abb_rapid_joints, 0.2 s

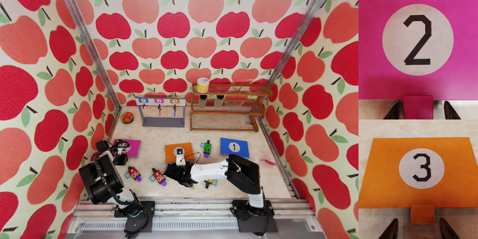R joints 73 116 70 -23 40 59, 230 70 38, 70 8 -71, 11 -99 0, 51. L joints 34 88 39 -22 14 35, 271 435 20, 41 -3 -91, -6 -100 1, 52. Camera -131 77 889, 64 0 -77, -1 -100 0
T_ROB_R: MoveAbsJ [72.6,116.2,70.1,-22.6,40.3,58.6], vmax, fine, tool0;
T_ROB_R: g_MoveTo 51.1;
T_ROB_L: MoveAbsJ [34.4,88.3,39.4,-21.5,14.4,35.2], vmax, fine, tool0;
T_ROB_L: g_MoveTo 51.6;

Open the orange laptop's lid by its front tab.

T_ROB_R: MoveAbsJ [71.5,117.1,69.4,-20.5,39.9,57.6], vmax, fine, tool0;
T_ROB_R: g_MoveTo 51.7;
T_ROB_L: g_MoveTo 52.2;
